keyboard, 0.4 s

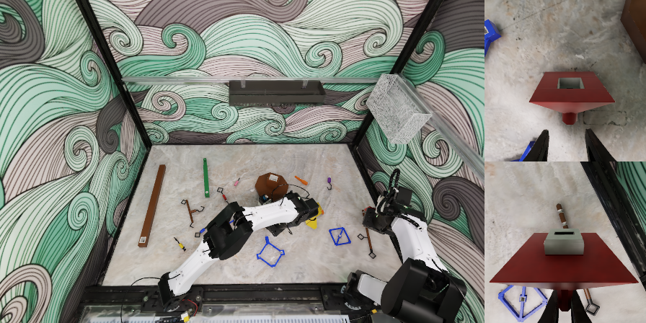R 494 783 366, 17 93 34, 89 0 -46, 12. L 120 839 391, -28 91 30, 78 3 63, 39. Camera 876, 0 76 65, 100 -1 0

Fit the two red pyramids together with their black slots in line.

R> x12 L> a3 f10 w3 e1 x1
